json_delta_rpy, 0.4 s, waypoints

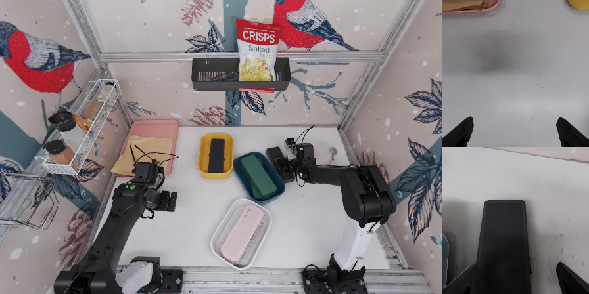R 481 -222 48, 72 16 -68, 22 -97 1, 87. L 237 297 127, 35 -3 -94, -9 -100 0, 92. Camera -120 63 881, 64 2 -77, 1 -100 -1

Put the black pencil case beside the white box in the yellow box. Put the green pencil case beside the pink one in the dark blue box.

{"right": {"position": {"x": -7.2, "y": 21.1, "z": -6.0}, "rotation": {"roll": 0.0, "pitch": 0.5, "yaw": -0.5}}, "left": {"position": {"x": 0.0, "y": -0.1, "z": 0.0}, "grip": 1.00}}
